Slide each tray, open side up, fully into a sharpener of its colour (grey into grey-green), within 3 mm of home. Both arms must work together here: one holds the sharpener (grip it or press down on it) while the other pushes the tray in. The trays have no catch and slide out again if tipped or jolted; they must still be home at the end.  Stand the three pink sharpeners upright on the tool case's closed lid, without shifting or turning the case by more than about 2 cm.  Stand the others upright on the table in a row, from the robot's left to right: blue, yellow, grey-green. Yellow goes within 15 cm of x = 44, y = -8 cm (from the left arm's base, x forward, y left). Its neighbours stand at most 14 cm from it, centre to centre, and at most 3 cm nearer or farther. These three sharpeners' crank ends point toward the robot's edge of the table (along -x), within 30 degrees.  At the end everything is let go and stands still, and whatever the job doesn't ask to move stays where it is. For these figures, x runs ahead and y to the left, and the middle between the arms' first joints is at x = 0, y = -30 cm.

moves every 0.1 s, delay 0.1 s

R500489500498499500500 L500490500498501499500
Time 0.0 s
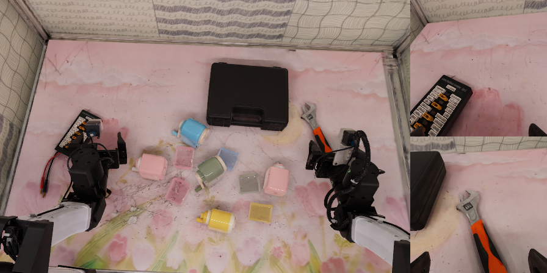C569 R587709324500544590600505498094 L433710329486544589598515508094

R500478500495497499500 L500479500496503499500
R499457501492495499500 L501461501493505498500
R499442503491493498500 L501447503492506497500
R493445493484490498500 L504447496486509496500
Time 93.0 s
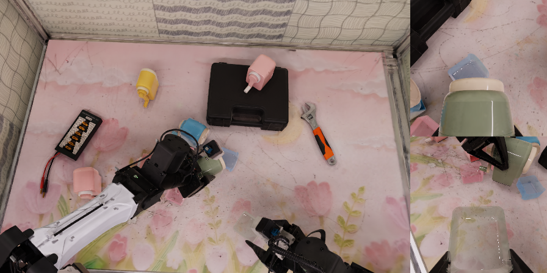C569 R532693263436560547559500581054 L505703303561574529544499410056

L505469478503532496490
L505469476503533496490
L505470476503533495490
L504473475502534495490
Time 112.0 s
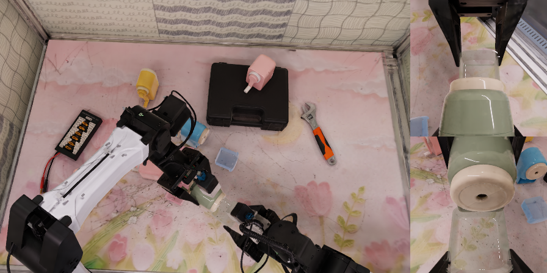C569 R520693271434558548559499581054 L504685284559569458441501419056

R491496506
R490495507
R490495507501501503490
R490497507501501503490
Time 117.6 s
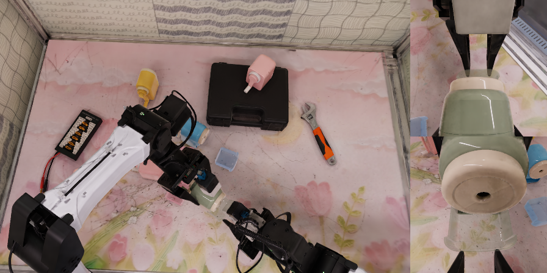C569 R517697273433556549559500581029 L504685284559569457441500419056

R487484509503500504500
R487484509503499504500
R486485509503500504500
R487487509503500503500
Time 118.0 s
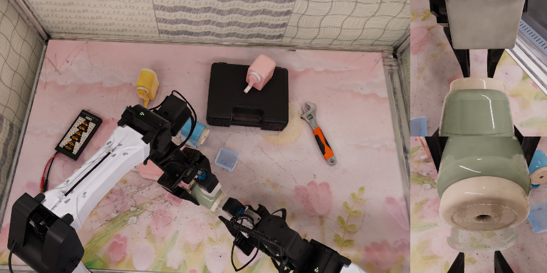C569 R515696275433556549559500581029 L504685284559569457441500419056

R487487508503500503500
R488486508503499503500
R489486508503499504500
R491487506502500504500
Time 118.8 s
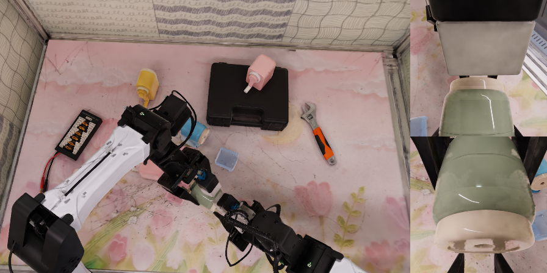C569 R512696277433555550559500581029 L504685284559569457441500419056

R495489503502499502500
R495491503
R496493502
R496493502
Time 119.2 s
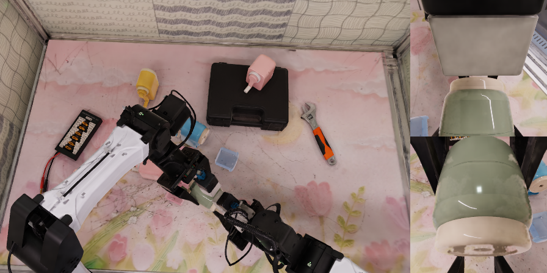C569 R512695277433554550559500581029 L504685284559569457441500419056

R497494501
R497494501
R497495501
R497495501
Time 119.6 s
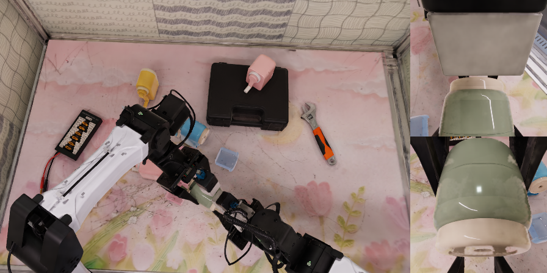C569 R512694278433555550559499581029 L504685284559569457441500419056

R497495501
R497495500
R498495500
R498495500
R498496501
R498496501
R498496501
R498496500
R498496500
R498496501
R499496501
R499496501
R503496497
R508496494
R520495488 L500500503500498500490
R532500482499499499500 L499500507500495499490
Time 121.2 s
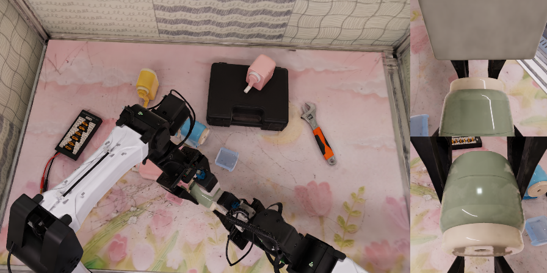C569 R512690277430550551559499581029 L504685284559569457441501419056

R544510480495494492540 L497501515500490499490
R553522480491489485540 L494502522499486499490
R545546482487491478530 L494500518499488499490
R540553478484486474508 L491497525500483498490
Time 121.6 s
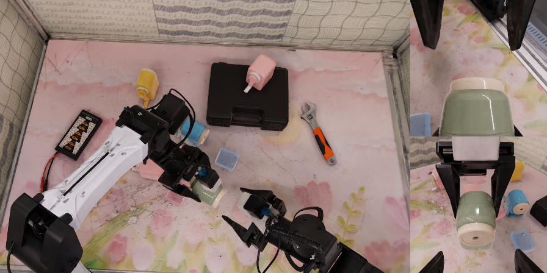C569 R523678278426541553557496582071 L504686288562568461447500415056

R536549475482481474500 L490496529500480497490
R541543479482481474500 L489495536500475496490
R540540476482480475500 L489494542500472496490
R534543469481479477500 L490494545500471495490
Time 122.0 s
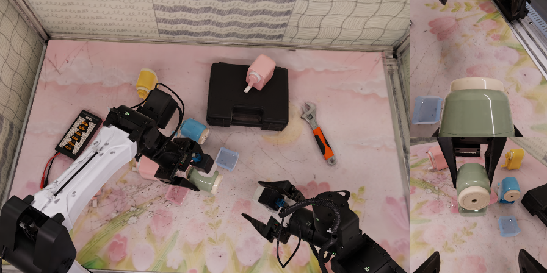C569 R532678280427552544546489588075 L502686295570566474465499406056

R530543465480480479500 L490494546501470495490
R525541464480484482500 L490494548502470495490
R521537465480488485500 L489492550503469495490
R517533466482492489500 L488492552504469496490
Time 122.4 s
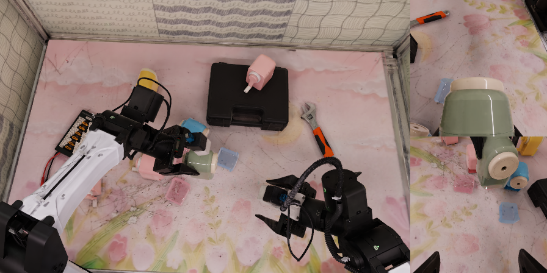C569 R536681280429562533533488594075 L501687304576564488488497401056

R514532468482495491500 L486493554504468497490
R512532470482497491500 L484493556505467498490
R511531471482498492500 L483493557506466499490
R511530472482499492500 L482491558507466500490
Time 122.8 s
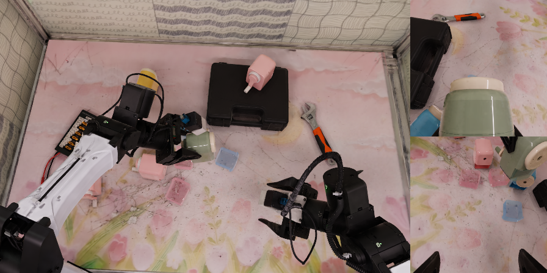C569 R537682278429564529527487595075 L500687315579561507513494401056

R511528474483500493500 L481489560508465500490
R510525477484500494500 L479488561508464500490
R509522480486500494500 L478490561508464501490
R507516484489500496500 L477491561507464501490
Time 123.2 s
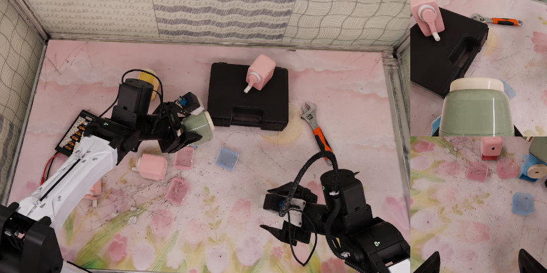C569 R539686274431569522526495596075 L498686328573562530542495410056

R505510489493500497500 L477493561506464502490
R503505493496500498500 L477494563506463502490
R502502497 L477492564506463502490
R501500499 L478489563507463502490
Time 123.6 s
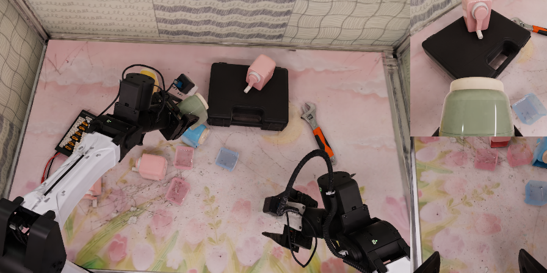C569 R540689271433572517526501597075 L494688339560565548566495425056

L478487563508463502490
L477489562508463502490
R500498501 L475492561507463502490
R499498501 L473500559505463503490
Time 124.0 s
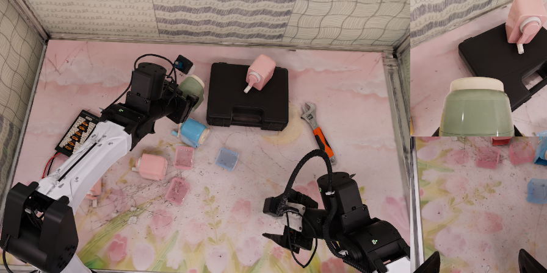C569 R540689271433573517526502597075 L492688352543566562584496446056

R500498501 L472506557504463503490
R500498502 L474520545501469504490
R500498502 L476531534499475504490
L478531524499481505490
